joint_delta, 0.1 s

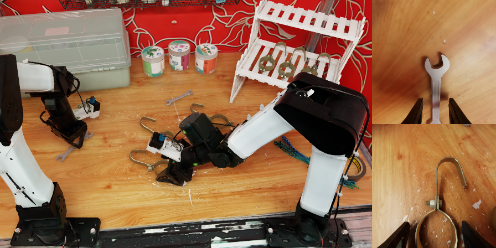R joints 57 101 37 20 -18 -17, 178 56 20, 12 74 -66, 99 -16 0, 68. L joints 5 96 54 -48 -1 40, 267 327 18, -1 0 -100, -57 -82 0, 33. Camera -254 -4 708, 65 -1 -76, 0 -100 1

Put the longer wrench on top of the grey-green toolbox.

R496508489518498500501 L500500500500500500501
